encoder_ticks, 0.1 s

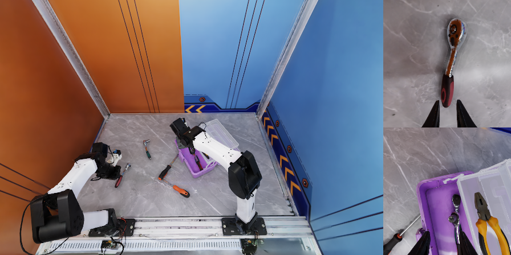R joints 42 108 93 -48 19 22, 382 -40 167, 56 4 -83, 21 -97 9, 37. L joints 10 75 46 -52 4 19, 230 338 67, 16 -3 -99, -14 -99 1, 21. Camera -131 -65 883, 65 0 -76, -1 -100 0
2524,3272,3110,1506,2268,2304,37,2166,2900,2571,1454,2091,2260,21

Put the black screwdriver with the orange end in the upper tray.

2582,3333,3169,1414,2320,2496,36,2166,2900,2571,1454,2091,2260,21
